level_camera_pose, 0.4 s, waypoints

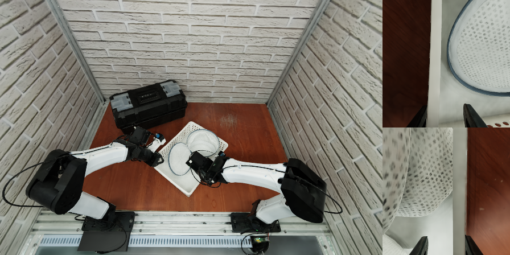R 79 749 324, -6 90 44, 73 34 -59, 41. L -141 758 388, 45 86 24, 77 -24 -59, 41. Camera 816, 2 79 62, 100 -3 0
R520687331494590544573534441041 L465689347545586524577476441041

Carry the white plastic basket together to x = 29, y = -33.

R524685329500591542575527440042 L464685350544585528577480440042
